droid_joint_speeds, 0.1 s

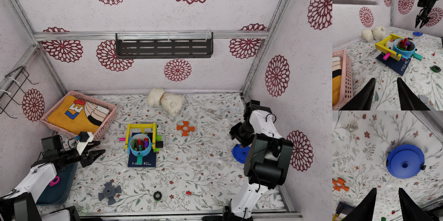R joints -18 104 80 -63 -3 38, 334 -403 104, 8 3 -100, -83 -56 -8, 44. L joints 15 69 31 -12 60 45, 286 233 156, 54 -76 -37, -81 -58 0, 45. Camera -136 -55 900, 65 -1 -76, -2 -100 0

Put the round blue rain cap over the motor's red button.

[0.01, 0.19, 0.10, 0.02, 0.04, 0.13, 0.48, 0.00, 0.00, 0.00, 0.00, 0.00, 0.00, 0.48]
